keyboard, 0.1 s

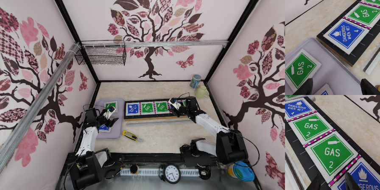R 200 782 472, -62 57 53, 58 -12 81, 40. L -238 774 408, 49 58 65, 70 18 -69, 76. Camera 902, -2 79 61, 100 3 0

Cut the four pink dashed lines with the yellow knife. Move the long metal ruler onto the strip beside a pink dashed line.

R> a9 f4 s10 k2 q8 l3 x19 L> d14 f3 s14 k2 e10 j2 x7
